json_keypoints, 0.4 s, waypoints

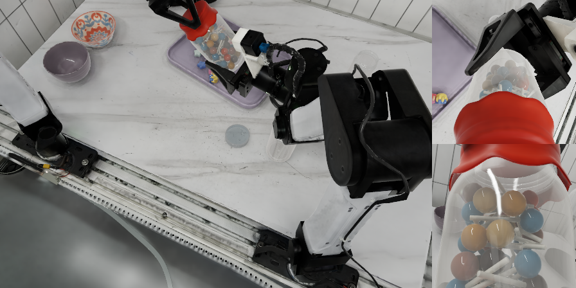R 281 8 202, 16 98 7, 94 -17 28, 73. L 269 62 285, 10 -62 -78, -82 -50 29, 69. Camera -134 -173 681, 41 19 -89, 42 -91 0
{"right": {"points": [261.8, -109.9, 193.5, 236.9, 16.3, 189.2, 324.4, 0.4, 215.0]}, "left": {"points": [257.0, 136.4, 378.7, 232.5, 40.3, 297.8, 305.0, 84.4, 272.1]}}

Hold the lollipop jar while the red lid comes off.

{"right": {"points": [261.3, -109.6, 194.0, 242.7, 15.9, 191.5, 320.8, 0.7, 214.1]}, "left": {"points": [255.0, 137.7, 377.8, 267.0, 31.9, 310.3, 265.7, 91.9, 260.8]}}
